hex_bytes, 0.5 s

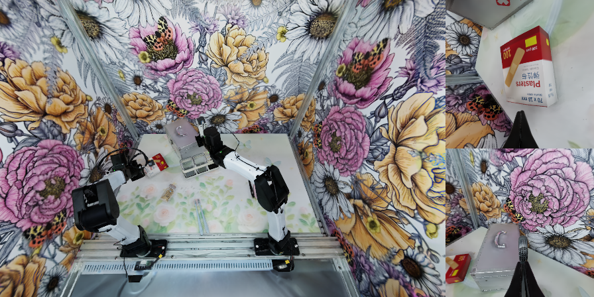R -112 596 634, -43 16 89, 89 -9 45, 5. L -463 809 539, 4 72 69, 39 62 -68, 0. Camera 902, 0 76 65, 100 0 0

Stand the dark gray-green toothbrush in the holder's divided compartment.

4B480182C8007FA7FFFFF78F8C6960800800800FFF
